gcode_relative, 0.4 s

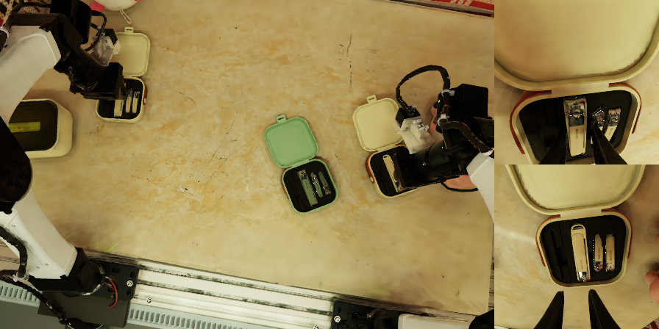R 309 -305 76, -3 0 -100, 35 -94 -1, 23. L 397 335 29, 0 -16 -99, 8 -98 16, 23. Camera 153 -4 750, 18 3 -98, 16 -99 0

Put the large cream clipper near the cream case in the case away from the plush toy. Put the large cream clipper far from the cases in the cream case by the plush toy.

T1 G91 G1 X-48.8 Y71.6 Z2.4 A1.2 B-2.1 C31.1 S22.3
T2 G91 G1 X-2.8 Y-1.3 Z25.3 A1.0 B-2.1 C8.3 S21.7
